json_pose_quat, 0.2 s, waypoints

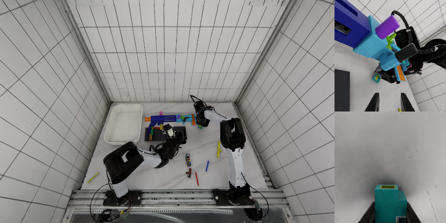R 491 -209 25, 28 -18 -94, -50 -87 2, 32. L 333 -36 179, 87 -48 -10, -25 -61 75, 22. Camera -120 61 893, 65 0 -76, 0 -100 0
{"right": {"position": [0.491, -0.209, 0.025], "rotation": [0.054, 0.953, -0.252, 0.161], "gripper": 0.032}, "left": {"position": [0.333, -0.036, 0.179], "rotation": [0.424, 0.729, 0.129, 0.522], "gripper": 0.022}}

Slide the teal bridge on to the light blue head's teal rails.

{"right": {"position": [0.491, -0.210, 0.054], "rotation": [0.051, 0.951, -0.257, 0.161], "gripper": 0.000}, "left": {"gripper": 0.021}}
